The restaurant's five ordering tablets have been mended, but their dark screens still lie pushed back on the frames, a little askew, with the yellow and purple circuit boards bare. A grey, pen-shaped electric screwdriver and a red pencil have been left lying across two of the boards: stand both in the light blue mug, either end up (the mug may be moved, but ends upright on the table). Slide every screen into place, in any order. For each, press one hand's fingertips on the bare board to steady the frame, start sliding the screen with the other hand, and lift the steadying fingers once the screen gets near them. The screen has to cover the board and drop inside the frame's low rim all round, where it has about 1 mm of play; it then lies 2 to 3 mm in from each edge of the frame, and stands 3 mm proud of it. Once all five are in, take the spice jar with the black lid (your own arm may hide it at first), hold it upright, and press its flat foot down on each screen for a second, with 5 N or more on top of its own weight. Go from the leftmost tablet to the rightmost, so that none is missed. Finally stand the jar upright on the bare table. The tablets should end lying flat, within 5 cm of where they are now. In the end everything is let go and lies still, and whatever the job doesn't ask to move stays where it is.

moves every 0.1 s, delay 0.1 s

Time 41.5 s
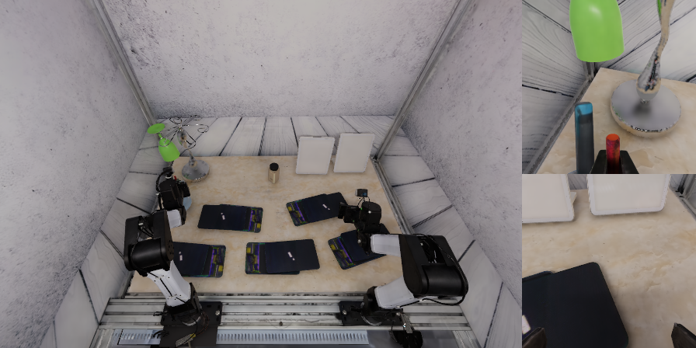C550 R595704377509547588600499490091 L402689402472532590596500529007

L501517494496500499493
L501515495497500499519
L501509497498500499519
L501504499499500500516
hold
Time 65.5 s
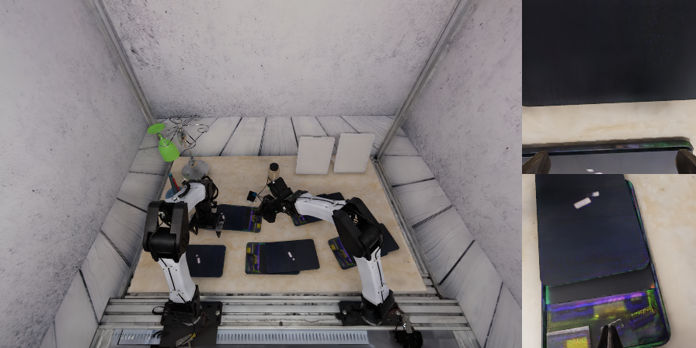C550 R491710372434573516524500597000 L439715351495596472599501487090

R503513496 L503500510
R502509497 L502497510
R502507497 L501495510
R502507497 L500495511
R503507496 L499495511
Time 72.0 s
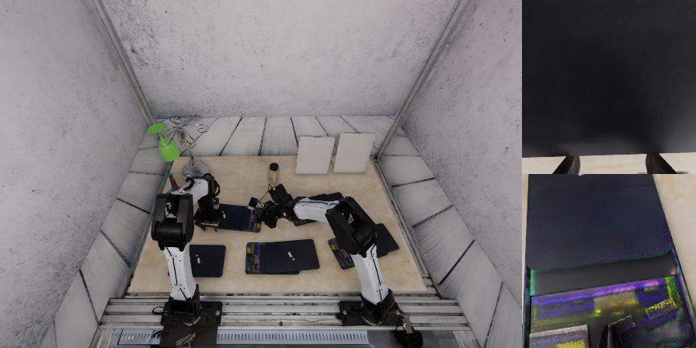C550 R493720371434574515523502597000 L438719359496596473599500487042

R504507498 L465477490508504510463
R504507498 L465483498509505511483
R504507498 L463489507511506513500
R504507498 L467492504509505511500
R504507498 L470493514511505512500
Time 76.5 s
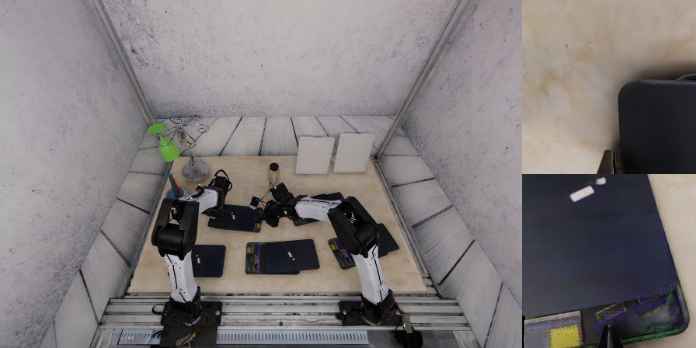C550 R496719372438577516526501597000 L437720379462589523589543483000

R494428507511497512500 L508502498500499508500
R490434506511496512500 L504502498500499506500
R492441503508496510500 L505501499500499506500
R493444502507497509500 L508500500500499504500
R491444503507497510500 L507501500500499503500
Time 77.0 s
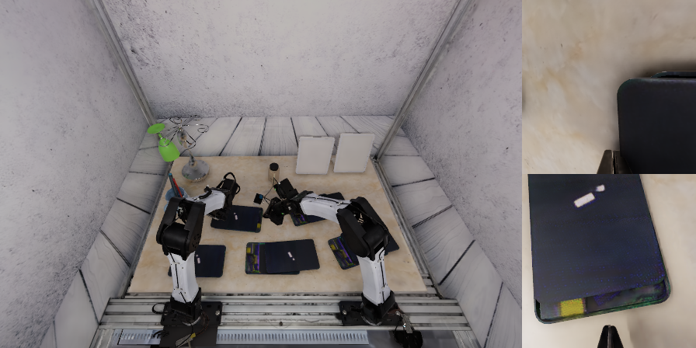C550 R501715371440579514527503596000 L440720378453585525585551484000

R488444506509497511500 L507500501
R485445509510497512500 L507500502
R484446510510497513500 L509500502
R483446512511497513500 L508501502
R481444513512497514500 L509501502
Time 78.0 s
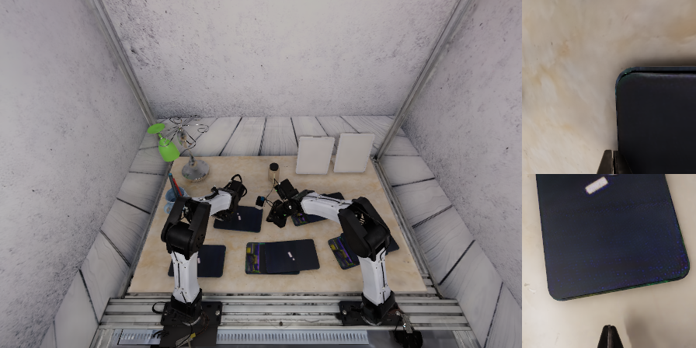C550 R503715367444582509527508596000 L443719377450583525583554485000

R483455511511497513500 L504501503
R488471508507498509500 L504501503
R493488504503499505500 L504501503
R498501501 L504501503
R501505499 L504501502
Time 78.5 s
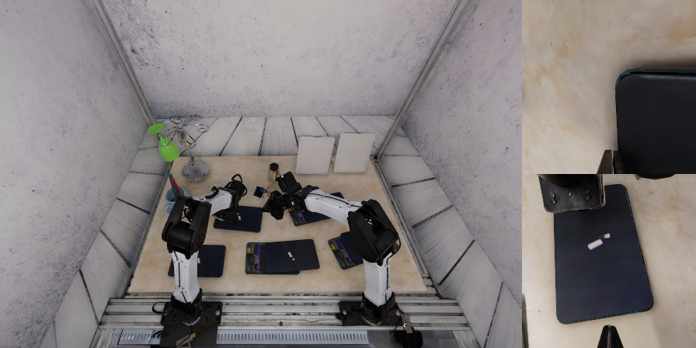C550 R498701371434573516524500597000 L443719377450583524583554485000

R502506499 L504501502
R502506499 L503501501
R502506498 L503501501
R502506498 L502501501
R502506498 L502501501
R502506499 L502501501
R502506498 L502501501
R502505499
R502505499
R501503500
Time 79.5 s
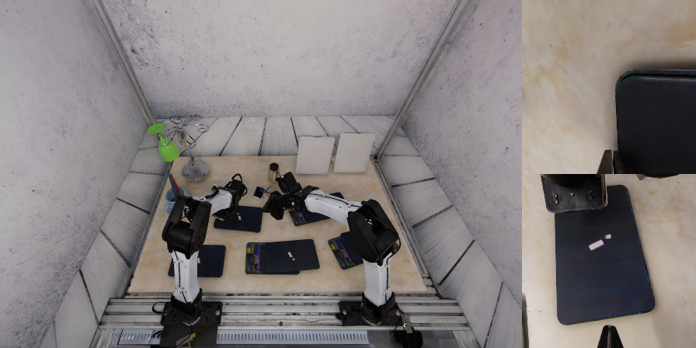C550 R499701371433573516524500597000 L444719378450583524583554485000

R501503500
R501503500
R501503500
R501503500
R501503500
R501503500
R501502500
R500502500
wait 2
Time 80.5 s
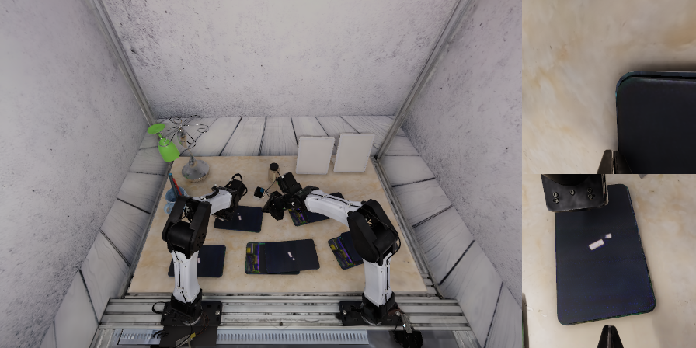C550 R499702371434573516524501597000 L444719378451584524583553485000

hold
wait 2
R502500499500501499500 L493499498499499502500
R504500498499503499500 L486498498499498504500
R507500496498506498500 L482494498499498504500
R510498495497509498500 L478490499499499504500
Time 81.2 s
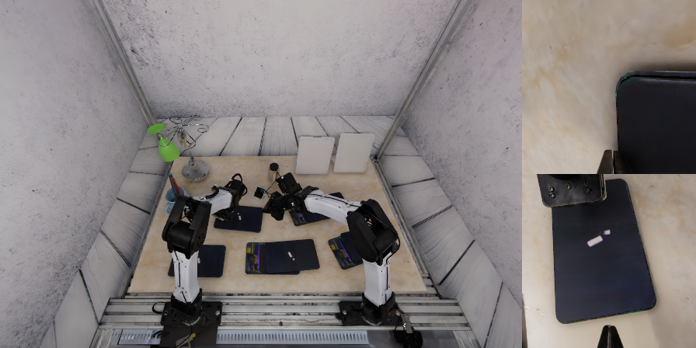C550 R499703371435574516525501597000 L444719378451584524583553485000

R513494494497513498500 L481486498499501503500
R515487493498516498500 L483482497499504502500
R516481493499518498500 L489474492500508499500
R516479495500519499500 L494467487501512497500
R516482493499520498514 L502463481502517494500
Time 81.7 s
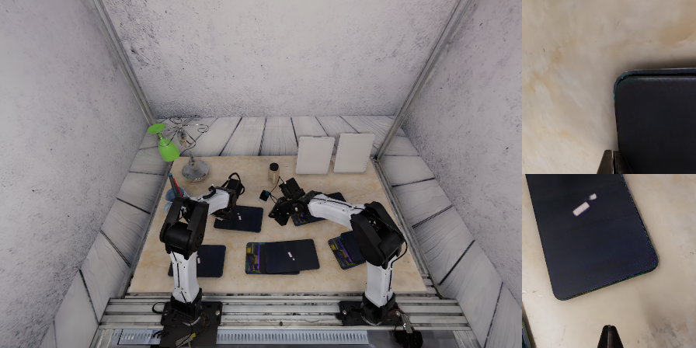C550 R507707368444580521543507590000 L444719377456586524585549479000

R516487492498520498513 L507464477503520492500
R517488492497520498529 L512471474502521491500
R518488492497520498520 L515477472502522491500
R518488492497520497531 L517482472502523490500
R518488491497520497521 L519485471502523490500
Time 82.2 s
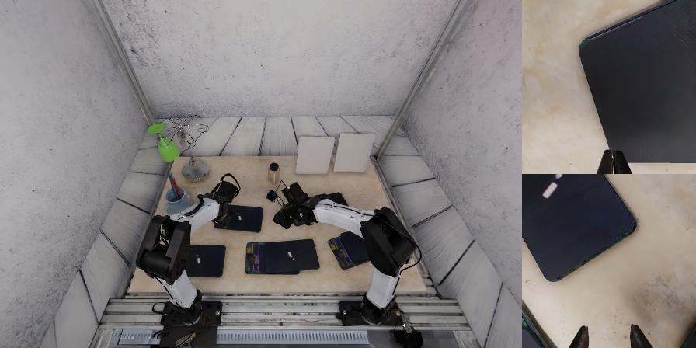C550 R513707364453584527562509578031 L449711369476591532585536461000

R518490490497521497531 L520486472503523490500
R519492490497521497520 L521487473504523489500
R519493490497521497529 L521489473504523489500
R519493491497521497519 L521490473504523489500
R520493491497521496510 L522491473504523489500
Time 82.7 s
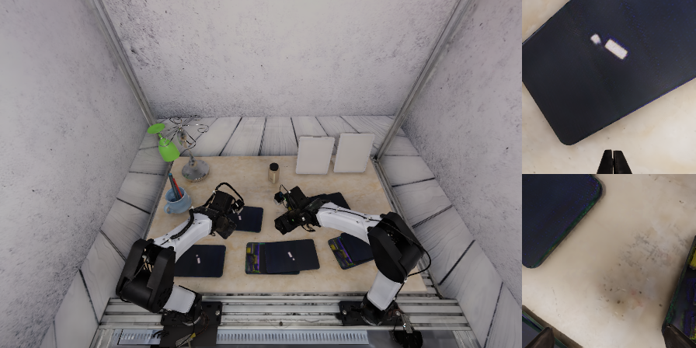C550 R520708360466589531579510560080 L459709357503594535575521438000

R520494490497521496500 L522493472504524488500
R520495490497520496500 L522494472504524488500
R520496489497520496500 L523495472504523487500
R520498490497520496500 L524496472504523487500
R519499490497521496500 L525498472505523487500
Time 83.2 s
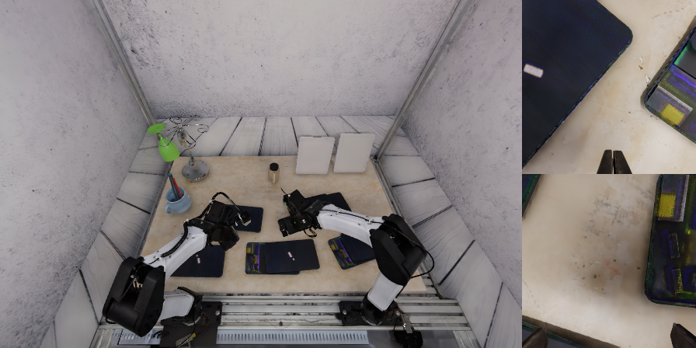C550 R528711356481593530593508535089 L470709345533590528555506417000

R518501491498520496500 L524499473505523487500
R516501492498519496500 L521499476505521487500
R512501493499515496500 L515498483506517490500
R509502495499512497500 L512498487506514491500
R507503496499509497500 L510499490506512492500
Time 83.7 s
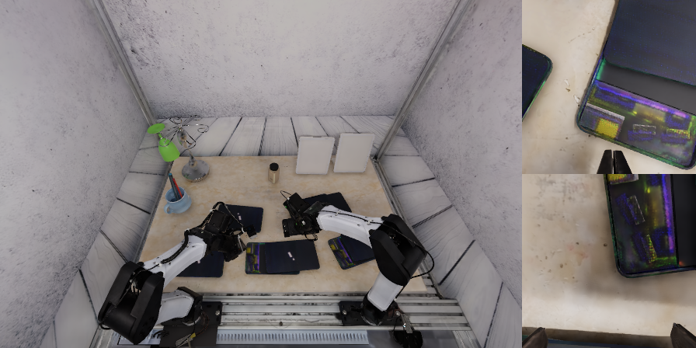C550 R533713353491596528599505513089 L479711335553583516532498405000

R506504497499508497500 L508500491506510494500
R505505497499506496500 L506501492505509495500
R504503498500505497500 L504502493505507497500
R502501499500504497500 L501504495504506497500
R501500500501504497500 L499506496504505498500
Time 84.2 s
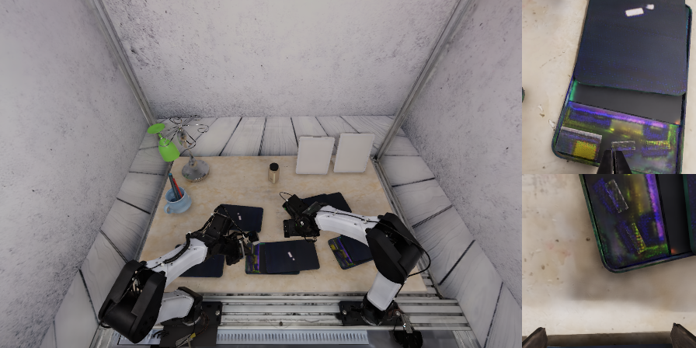C550 R535715352495596526600504504089 L484712331562577511520497402000

R501501500501504497500 L499508497503505498500
R500500501501504497500 L498507498503505498500
R500497502502503498500 L497505499504503499500
R499495502 L496502500504502500500
R498493503 L494500501504500500500
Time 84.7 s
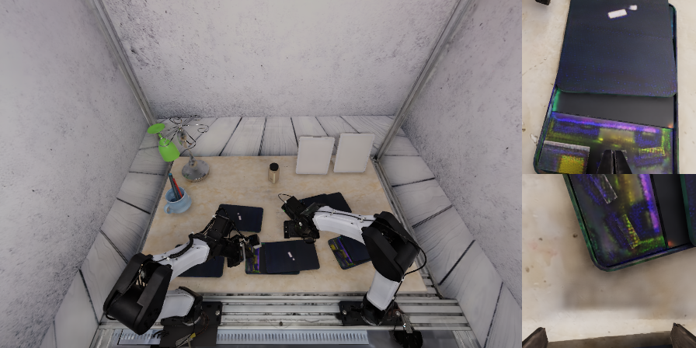C550 R536717351499597524600502499089 L485714329566575506513496401000

R498493503 L494500501503500501500
R498493503 L493501501503499501500
R498494503 L493501501503499502500
R499495503 L493501501502499502500
R500497502 L495499503502499501500
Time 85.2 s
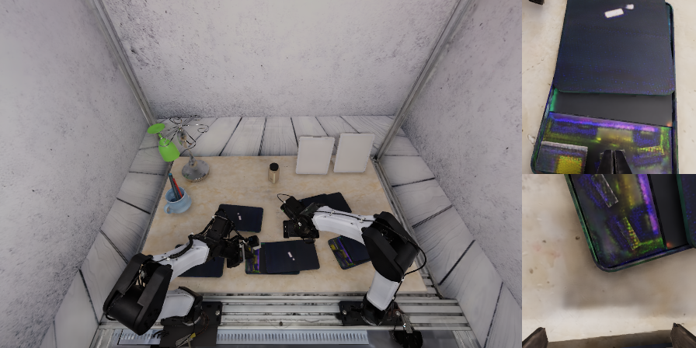C550 R535717352500597526600501499089 L485715329567574506512498401000

R500498501 L496500502
R500498500 L497501500
R499498500 L498501499
R499498500 L498501500
R499498500 L499502500
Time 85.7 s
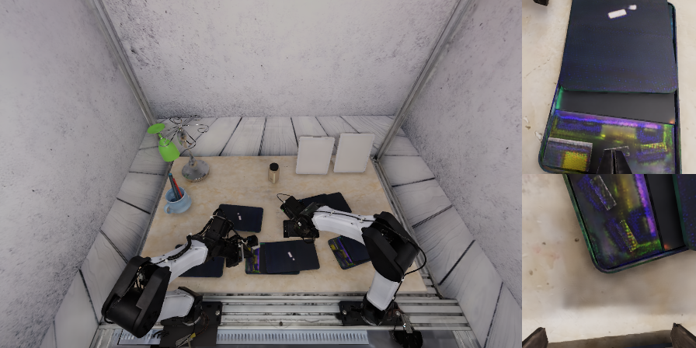C550 R536716352500596526600500499089 L484714330567574508512499401000

R499498500
R499498500
R499498500
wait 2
R499502500 L500506500
R499505501 L500511501
R499509501 L500516502
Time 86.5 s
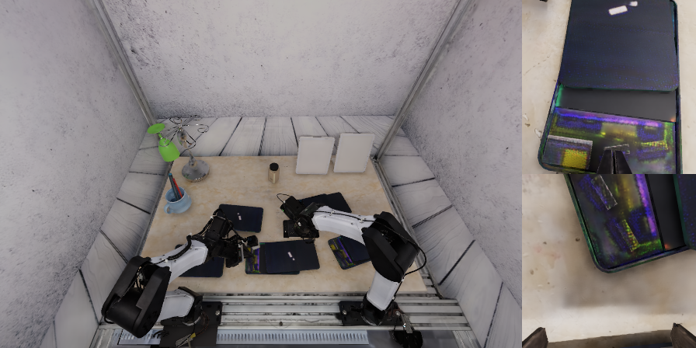C550 R535716352500596526600500499089 L484715329566575508512499401000

R499513501 L500517503501499500500
R499516500 L499513503501499501500
R501520498 L497510502501498502500
R502520496 L496508500500498503500
R503519495497499498500 L493511496497498504500
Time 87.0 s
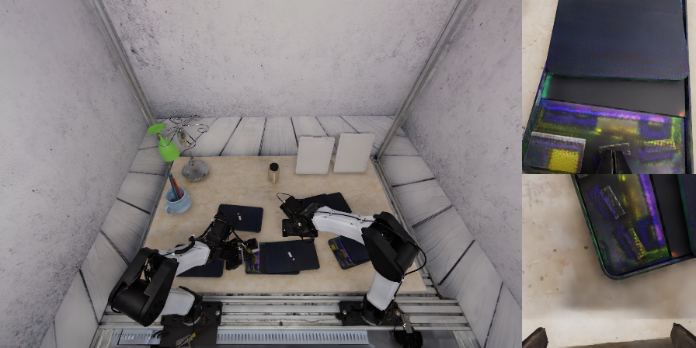C550 R534716353498596529600502499089 L483720329565576507513499401000

R503517495497499498500 L493511495497498504500
R504517495497499497500 L493511495497498504500
R504517495497499497500 L493511495497498504500
R504517495497500497500 L493511495496498504500
R504514495497500498500 L493511495496498504500
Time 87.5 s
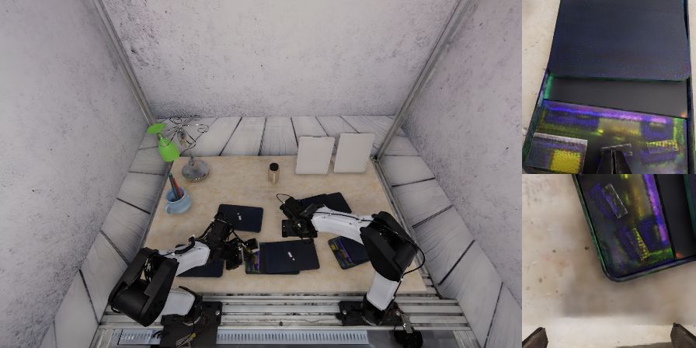C550 R534717354498596529600502499089 L483720329565575508513499401000

R503508497 L493511495496498504500
R501502500 L494511495496498504500
L494510495496499504500
R500500497 L494510495497499504500
R500500493 L494510495497499504500
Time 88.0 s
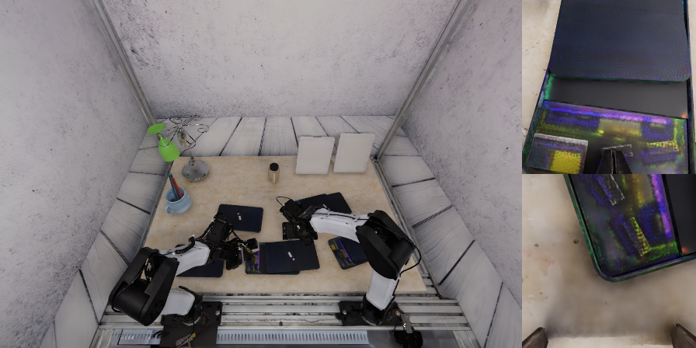C550 R535721352500596527600500499089 L484720329566575508513499401000

R500499490 L494510495497499505500
R499497489 L494510495497499505500
R500496488 L494510495497499505500
R501496486 L494510495497499505500
R502496488 L494510495497499505500
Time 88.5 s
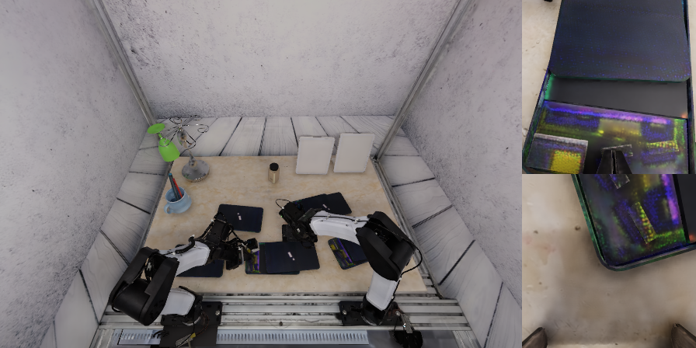C550 R534722350500596527600500500089 L484720329566575508513499401000

R502496489 L494510495497499505500
R502496489 L494510495497499505500
R503496488 L494510495497499505500
R503496488 L494510495497499505500
R503496490 L494510495497499505500
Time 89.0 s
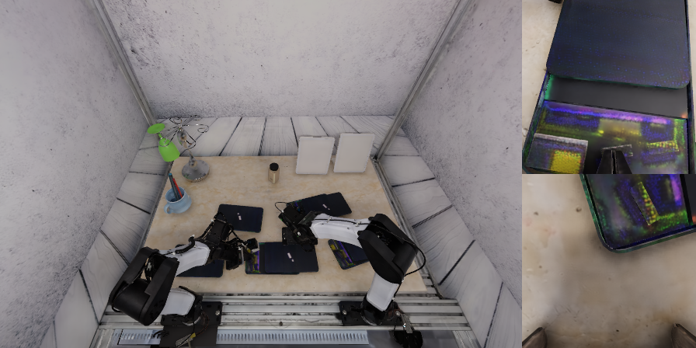C550 R534722347500596527600500500089 L484720329566575508513499401000

R502496493 L494510495497499505500
R502496494 L494510495497499505500
R502496494 L494510495497499505500
R502496494 L494510495497499505500
R502496495 L494510495497499505500
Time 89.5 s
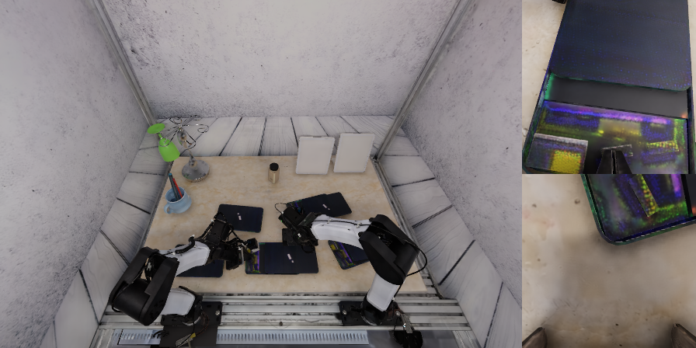C550 R534722346500596527600500500089 L484720329566575508513499401000

R502496496 L494510495497499505500
R501497497 L494510495497499505500
L494510495497499505500
L494510495497499505500
L494510495497499505500
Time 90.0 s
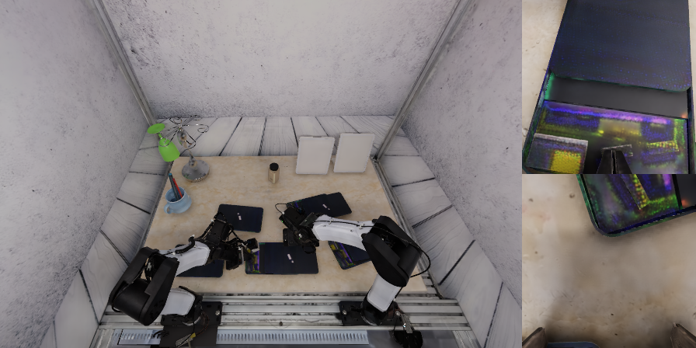C550 R535721345500596527600500499089 L484720329566575508513499401000

L494510495497499505500
L494510495497499505500
R499498504 L494510495497499505500
R499496509501499500500 L494510495497499505500
R505491512501499500471 L494510495497499505500
R511485515501499500471 L494510495497499505500
R524480515500499498460 L494510495497499505500
R533475517500499497460 L494510495497499505500
R531475515501498496460 L494510495497499505500
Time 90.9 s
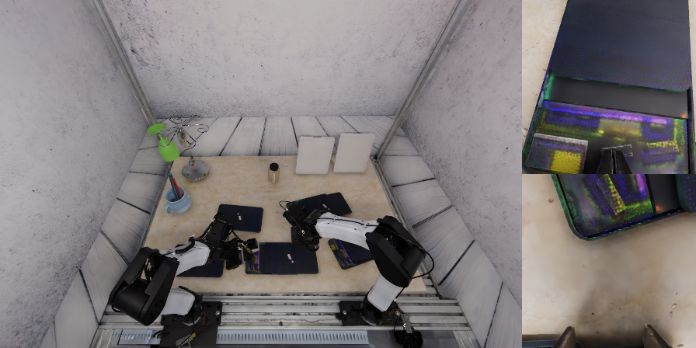C550 R540718346502597524600498499040 L484720329566575508513499401000

R533481506500497494470 L494510495497499505500
R536487497499497492483 L494510495497499505500
R541492491498497491500 L494510495497499505500
R539500479497498489500 L494510495497499505500
R532506471497498488500 L494510495497499505500
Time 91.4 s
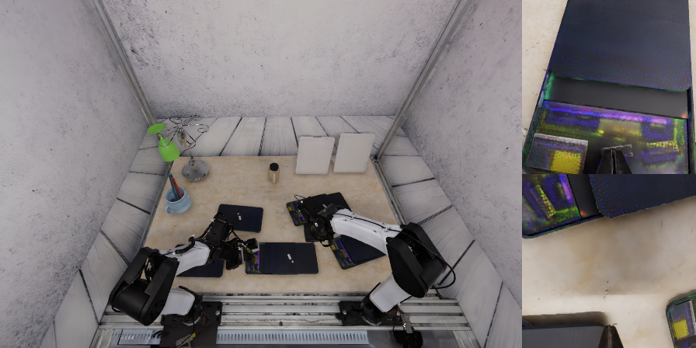C550 R553712344507597521600493500000 L484720329566575508513499401000

R525509467498498488500 L494510495497499505500
R514510465499498488500 L494510495497499505500
R506509466500500489500 L494510495497499505500
R501510478501501491500 L494510495497499505500
R501511490502503494500 L494510495497499505500
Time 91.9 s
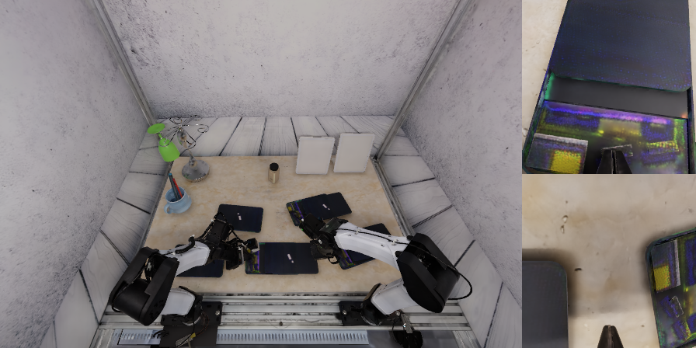C550 R558716330517597516598482506000 L484720329566575508513499401000

R501512500503504496500 L494510495497499505500
R500515505503504496500 L494510495497499505500
R500512507503503497500 L494510495497499505500
R500508508504502497500 L494510495497499505500
R501504508504502498500 L494510495497499505500
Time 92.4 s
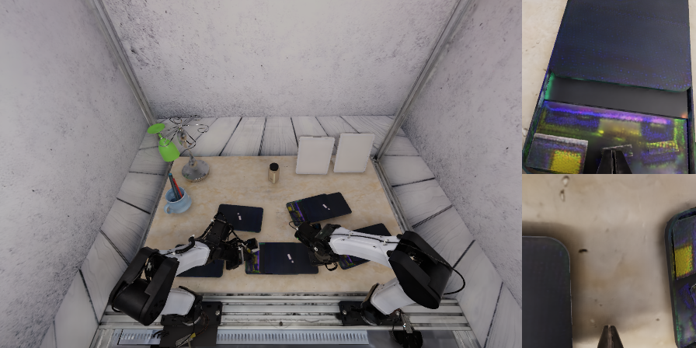C550 R557720325520597514598479505000 L484720329566575508513499401000

R502503508504501498500 L494510495497499505500
R503503507503501497500 L494510495497499505500
R503503507503501497500 L494510495497499505500
R503502506502501497500 L494510495497499505500
R501501505 L494510495497499505500
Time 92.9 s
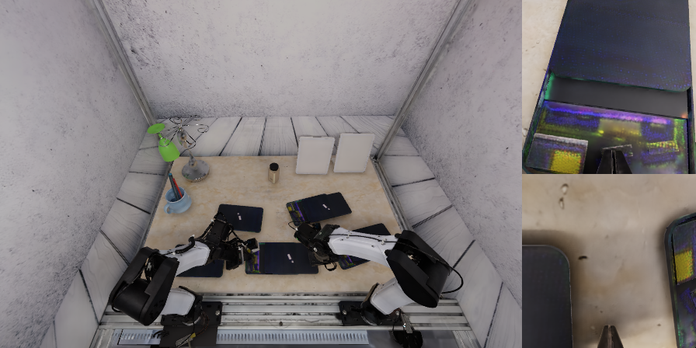C550 R557721326522596516597478504000 L484720329566575508513499401000

R500500503 L494510495497499505500
R499499502 L494510495497499505500
R494498502 L494510495497499505500
R490498501 L494510495497499505500
R485498501 L494510495497499505500
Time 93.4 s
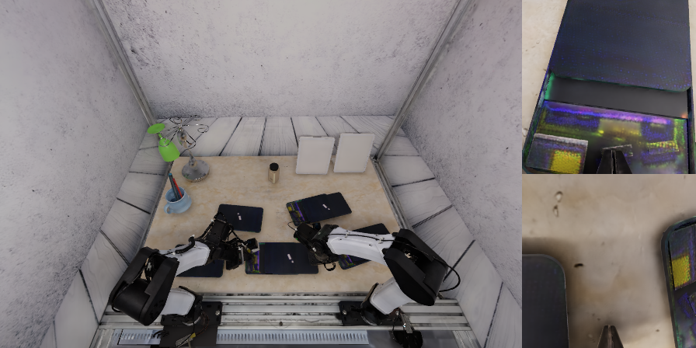C550 R557721327523596517597476503000 L484720329566575508513499401000

R483497500 L494510495497499505500
R483497499500500498500 L494510495497499505500
R483497499500500496500 L494510495497499505500
R483498498500500494500 L494510495497499505500
R483498498499501494500 L494510495497499505500
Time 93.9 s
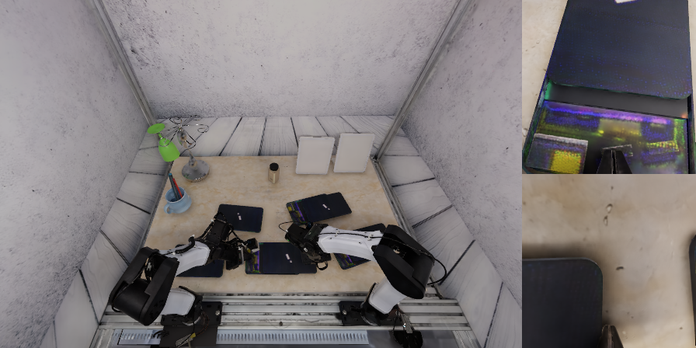C550 R550721328525595518597474504000 L484720329566575508513499401000

R486497497499501494500 L499499504502499501500
R489497497499501494500 L504487513507500498500
R493497497499501494500 L507480519510500496500
R494497497499501492500 L502467521511500495500
R494498497499501491500 L498453523513500495500
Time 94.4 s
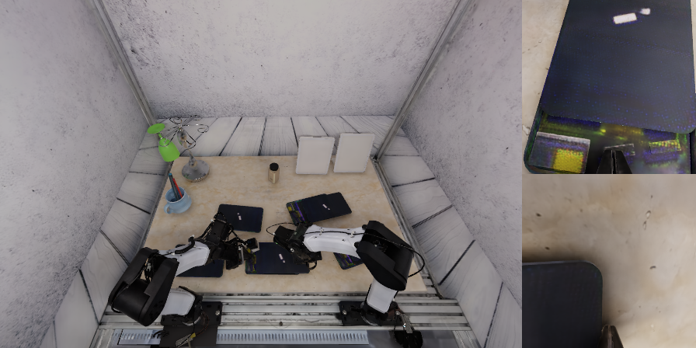C550 R544721329531593518595468503000 L483720330565575509514500401000

R495498496499500492500 L498451521512501495500
R495497496499500491500 L495454509508503496500
R495496496499500490500 L493465497501504498500
R495496497499500490500 L494473492499504498500
R495497496499500489500 L498474489497505498500
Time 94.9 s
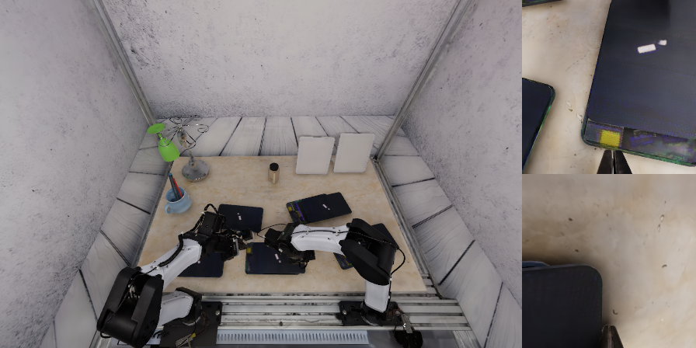C550 R540721329539590519591460503000 L479708335565574518517508402000

R496496495499500488500 L500477486495505497500
R497496495499500489500 L503478489496505497500
R498496495499500492500 L504482491497504496500
R499496495499501494500 L506485492497504496500
R501496496498501495500 L507485495499503495500
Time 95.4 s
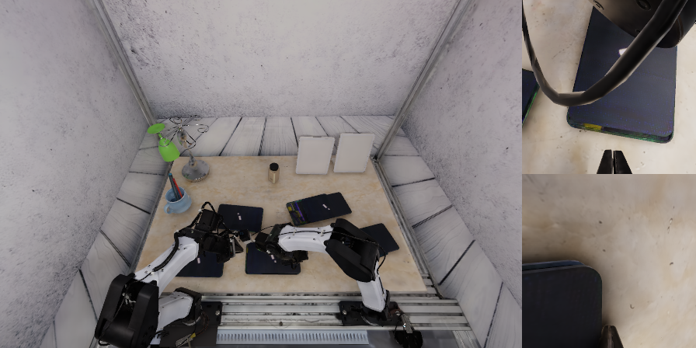C550 R536721329547586520587452503000 L476706331562578510516500401000

R498497496498500495500 L508483499502503494500
R497498495498500496500 L509482502503503494500
R498498495498500496500 L509482504504503493500
R497498495498500497500 L509482504504503493500
R496498495498500497500 L509481505504503493500
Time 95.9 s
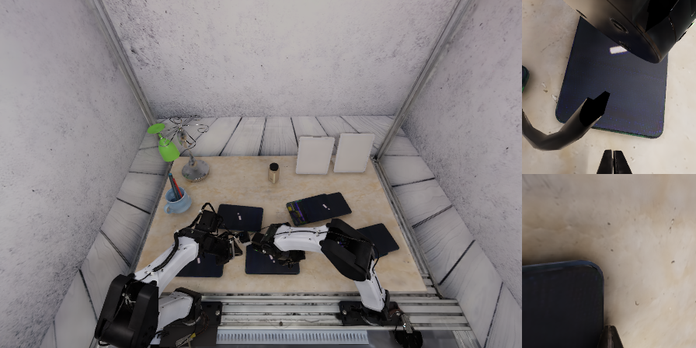C550 R534721330549585519586450503000 L476707329561579507516497401000

R496498495 L508483505504503494500
R497499495 L506488503503502496500
R498499495 L503495501
R498500496
R498500496
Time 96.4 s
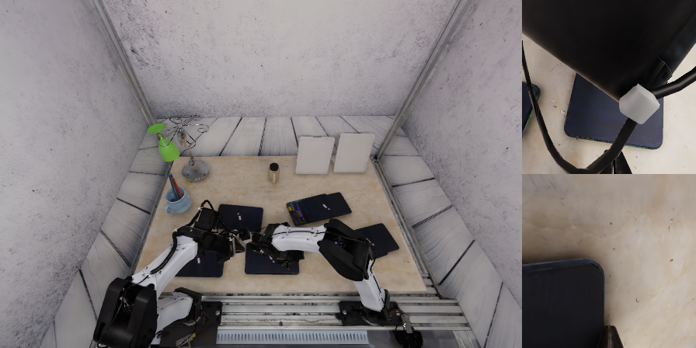C550 R533720329550584519585448503000 L478702330566575508513499401000

R499500496
R500500496
R500501497
R500501498
hold
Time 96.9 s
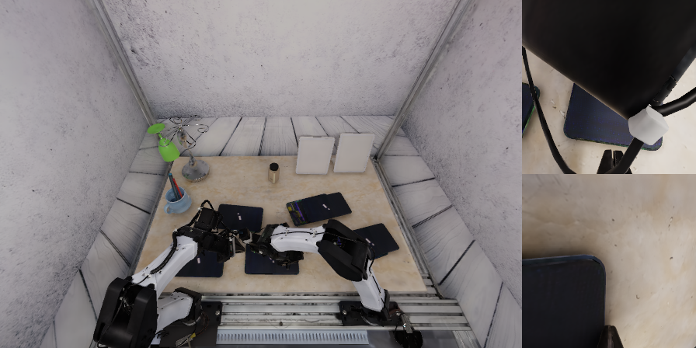C550 R533720329551584519585447503000 L478702330566575508513499401000

R500501498
hold
hold
hold
hold
hold
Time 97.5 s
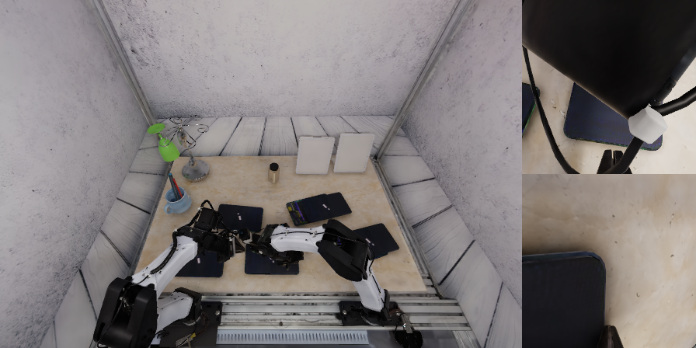C550 R533720328551584518585447504000 L478702330566575508513499401000

hold
R507499499499500498500
R514497498499500495500
R518493498499500495500
R522489498499500496500
R523480501497499498500 L505498506
R521470505495498502500 L511495511501499500500
R526465516493498506500 L519493519501497500500
R533466522491497508500 L525493524501496500500
